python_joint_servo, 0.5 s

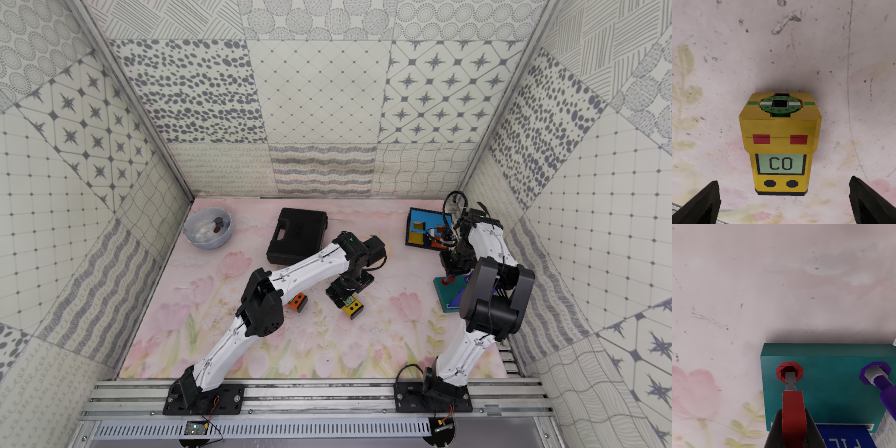R joints -19 107 84 -67 0 -24, 328 -419 85, -1 0 -100, 7 -100 0, 11. L joints -56 142 136 -85 2 -96, 260 -91 70, -6 -2 -100, 65 -76 -2, 92. Camera -106 -40 878, 63 -1 -78, -1 -100 1
right.servo_j([-0.332, 1.864, 1.473, -1.173, 0.001, -0.416])
right.gripper.move(0.011)
left.servo_j([-0.975, 2.473, 2.367, -1.476, 0.040, -1.680])
left.gripper.move(0.092)

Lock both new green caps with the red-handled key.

right.servo_j([-0.333, 1.871, 1.429, -1.120, -0.005, -0.418])
right.gripper.move(0.000)
